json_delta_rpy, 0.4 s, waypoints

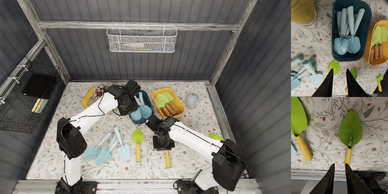R 178 -132 93, 0 0 -100, 5 -100 0, 28. L 368 37 165, 29 -13 -95, 36 -91 23, 32. Camera -106 -40 893, 62 -1 -79, -1 -100 0

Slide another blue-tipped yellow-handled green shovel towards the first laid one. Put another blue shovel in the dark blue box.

{"right": {"position": {"x": -12.5, "y": -31.6, "z": -1.6}, "rotation": {"roll": -0.5, "pitch": 0.5, "yaw": 0.9}}, "left": {"position": {"x": -111.2, "y": 58.1, "z": -2.3}, "rotation": {"roll": 10.1, "pitch": 0.3, "yaw": 2.9}}}
